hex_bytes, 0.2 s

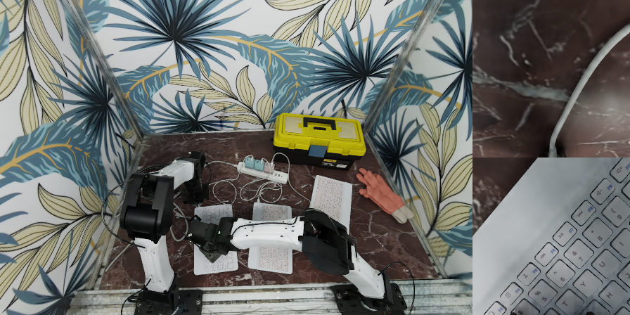R -105 812 256, -24 94 22, 68 0 73, 40. L -178 819 426, -1 100 -1, 99 1 11, 9. Camera 832, -3 78 63, 100 3 0

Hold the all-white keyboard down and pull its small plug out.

8008008008037FB80990280E7F48148127CF793FFF
